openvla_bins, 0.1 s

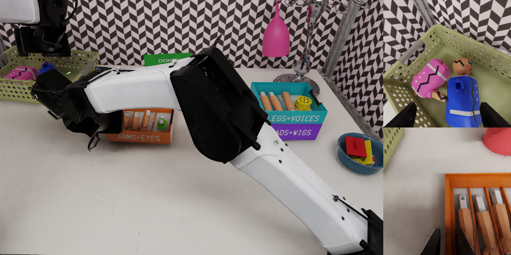R -203 -21 688, 3 -1 100, 100 4 -3, 19. L -422 -213 759, -59 9 80, 79 -15 60, 73. Camera 480, 3 -76 -65

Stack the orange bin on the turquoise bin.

128 128 128 128 128 128 54 128 128 128 128 128 128 198
